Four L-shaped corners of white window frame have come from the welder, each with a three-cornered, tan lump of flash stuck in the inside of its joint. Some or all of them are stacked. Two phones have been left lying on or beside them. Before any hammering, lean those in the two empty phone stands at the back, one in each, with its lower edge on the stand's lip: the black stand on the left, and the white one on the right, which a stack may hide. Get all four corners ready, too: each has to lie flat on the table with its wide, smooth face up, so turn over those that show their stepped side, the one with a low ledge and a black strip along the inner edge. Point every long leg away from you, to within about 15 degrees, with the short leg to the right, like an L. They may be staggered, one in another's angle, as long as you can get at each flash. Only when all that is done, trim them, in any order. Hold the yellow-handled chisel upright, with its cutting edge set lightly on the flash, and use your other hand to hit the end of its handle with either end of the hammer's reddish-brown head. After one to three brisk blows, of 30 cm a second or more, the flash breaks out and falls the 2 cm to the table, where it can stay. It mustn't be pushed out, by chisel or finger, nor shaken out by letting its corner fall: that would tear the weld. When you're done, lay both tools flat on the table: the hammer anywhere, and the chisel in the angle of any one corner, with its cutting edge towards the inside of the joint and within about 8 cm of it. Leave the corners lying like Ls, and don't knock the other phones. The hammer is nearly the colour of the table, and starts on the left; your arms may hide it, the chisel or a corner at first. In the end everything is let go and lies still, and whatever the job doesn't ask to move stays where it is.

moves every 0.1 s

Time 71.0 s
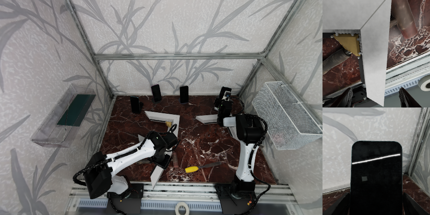C552 R618697429539505592592493461071 L492696308500600490586495449067

R500528499
R500527499
R499526498
R499526496
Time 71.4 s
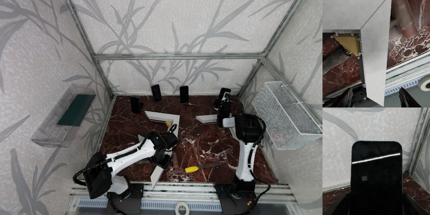C552 R618699429539505592592493461071 L492696308500600490586495449067

R498527494
R498528493
R498530493
R498531493496501500490
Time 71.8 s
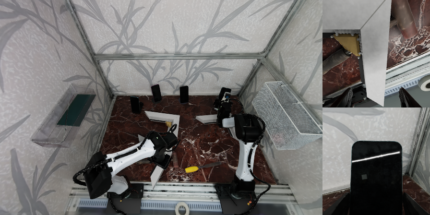C552 R618698429539502592592494461071 L492696308500600490586495449067

R499531493496501500490
R499532493495501500490
R499532493495501500490
R498532493495501500490
